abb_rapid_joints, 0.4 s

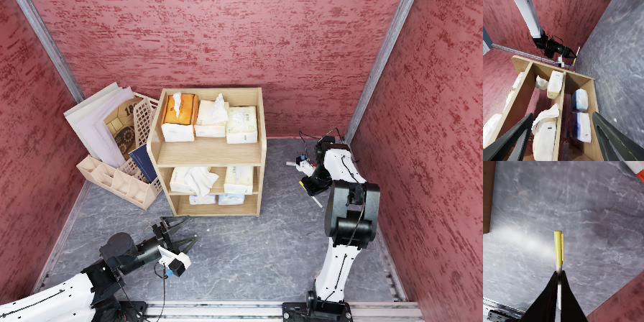R joints -7 112 88 -63 -7 -35, 383 -337 95, 8 10 -99, 47 -88 -5, 8. L joints -46 42 8 30 11 72, 185 67 201, 55 -83 -8, -31 -11 -94, 84. Camera -139 -87 905, 64 1 -77, 1 -100 0
T_ROB_R: MoveAbsJ [-7.4,111.6,88.2,-62.9,-7.3,-35.3], vmax, fine, tool0;
T_ROB_R: g_MoveTo 8.2;
T_ROB_L: MoveAbsJ [-45.8,42.1,7.6,30.5,10.9,72.1], vmax, fine, tool0;
T_ROB_L: g_MoveTo 84.1;

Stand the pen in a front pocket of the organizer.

T_ROB_R: MoveAbsJ [-4.8,96.7,78.7,-66.0,-9.1,-29.9], vmax, fine, tool0;
T_ROB_R: g_MoveTo 3.7;
T_ROB_L: MoveAbsJ [-56.0,49.7,6.6,42.1,8.0,79.8], vmax, fine, tool0;
T_ROB_L: g_MoveTo 71.2;
